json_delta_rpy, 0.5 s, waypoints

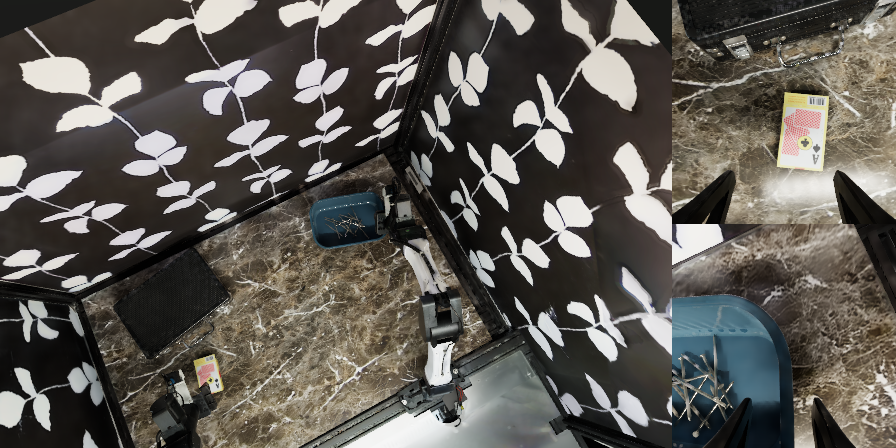R 520 -445 50, 54 -3 -84, -33 -92 -18, 42. L 330 294 111, 47 -6 -88, -13 -99 0, 79. Camera 266 -115 1415, 22 -13 -97, -49 -87 1

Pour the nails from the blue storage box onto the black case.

{"right": {"position": {"x": 0.2, "y": 0.0, "z": 4.0}, "rotation": {"roll": -0.3, "pitch": -0.4, "yaw": -0.2}, "grip": 0.44}, "left": {"position": {"x": -1.8, "y": 1.8, "z": 14.3}, "rotation": {"roll": -0.1, "pitch": -0.7, "yaw": 0.2}, "grip": 0.84}}
